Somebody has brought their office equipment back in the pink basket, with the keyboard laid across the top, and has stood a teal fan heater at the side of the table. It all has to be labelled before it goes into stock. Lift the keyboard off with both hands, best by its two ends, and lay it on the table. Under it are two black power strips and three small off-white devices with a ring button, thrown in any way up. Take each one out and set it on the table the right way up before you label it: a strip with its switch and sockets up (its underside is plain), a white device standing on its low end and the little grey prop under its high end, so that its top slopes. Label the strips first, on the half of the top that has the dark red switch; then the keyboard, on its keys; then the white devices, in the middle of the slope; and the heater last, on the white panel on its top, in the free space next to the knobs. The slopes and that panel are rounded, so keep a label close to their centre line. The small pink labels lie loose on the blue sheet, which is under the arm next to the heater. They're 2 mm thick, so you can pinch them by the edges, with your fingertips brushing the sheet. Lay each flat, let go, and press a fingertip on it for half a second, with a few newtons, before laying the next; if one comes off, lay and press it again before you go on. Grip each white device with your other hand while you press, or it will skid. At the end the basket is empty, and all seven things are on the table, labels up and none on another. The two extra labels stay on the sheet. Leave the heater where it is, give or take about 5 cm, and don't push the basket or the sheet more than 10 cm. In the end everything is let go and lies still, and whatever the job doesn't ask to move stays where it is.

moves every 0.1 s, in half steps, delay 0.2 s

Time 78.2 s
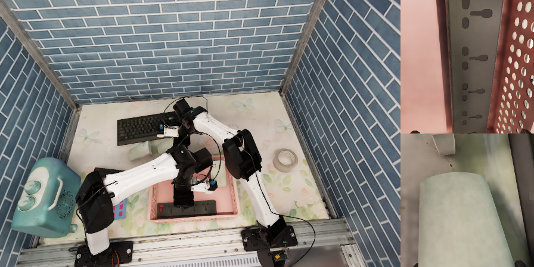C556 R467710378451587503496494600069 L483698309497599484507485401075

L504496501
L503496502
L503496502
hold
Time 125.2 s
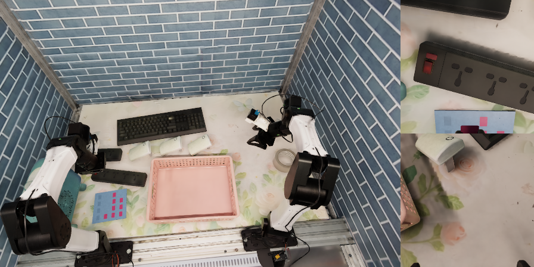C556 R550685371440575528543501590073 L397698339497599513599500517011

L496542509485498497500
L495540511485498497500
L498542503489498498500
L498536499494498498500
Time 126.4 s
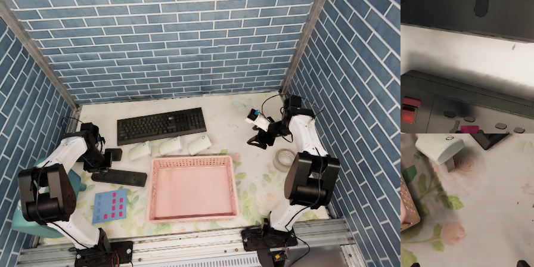C556 R550685371440575528543501590073 L395712345499600501599500517011

L502524482494498498500
L502524487494498498500
L500524488
L500524488494498498500
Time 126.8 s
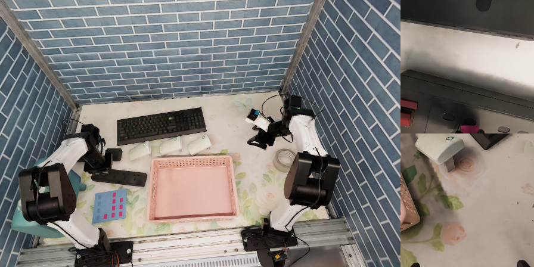C556 R550685371440575528543501590073 L395714344499600501598500517011

L502520487494498498500
L502516487
L502512487
L503512485
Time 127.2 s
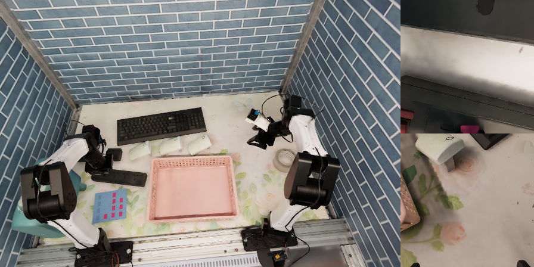C556 R550685371440575528543501590073 L395715344499600500598500517011

L503512485
L503512485
L502512487
L502512487
L502510487
L502510487
L502512487
L502512487
L502510487
L502504487496498499513
L502498487496498499513
L504498486494500498509
L508498488
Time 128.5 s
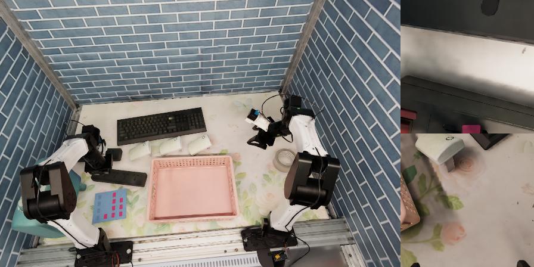C556 R550685371440575528543501590073 L395715344499600500598501518019

L506484494
L507470497
L506456502
L504444512
L504454512
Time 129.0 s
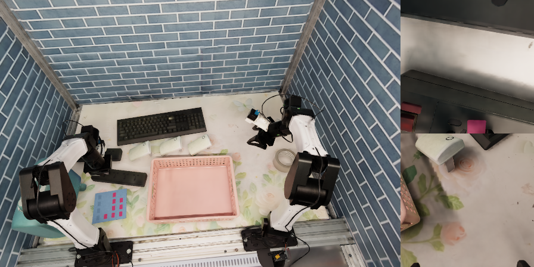C556 R550685371440575528543501590073 L394715343499600498598501518023

L507470504
L521482502
L530484505
L531484511
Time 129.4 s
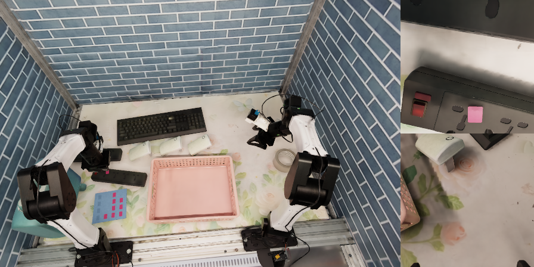C556 R550685371440575528543501590073 L394710345499600498598501518023

L521492512
L509498511
L505504511
L503508509
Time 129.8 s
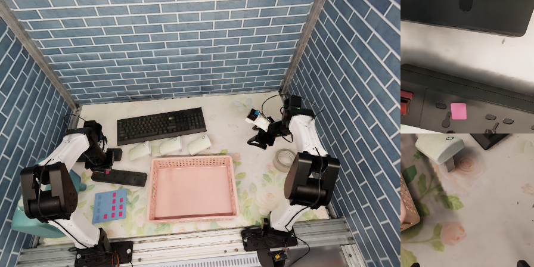C556 R550685371440575528543501590073 L398710345499600497599501517023

L504512508
L505514503
L505512503
L504504505
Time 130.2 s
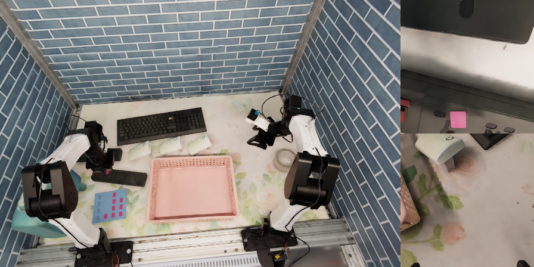C556 R550685371440575528543501590073 L398712345499600498598501517023

L504500505
L505498503
L505498503
L506496502
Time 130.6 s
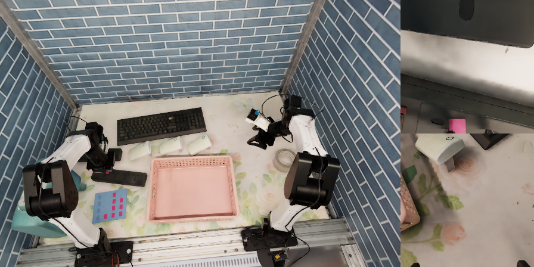C556 R550685371440575528543501590073 L397714346499600498598501517023

L506496502
L504496501
L503498502
L502496501
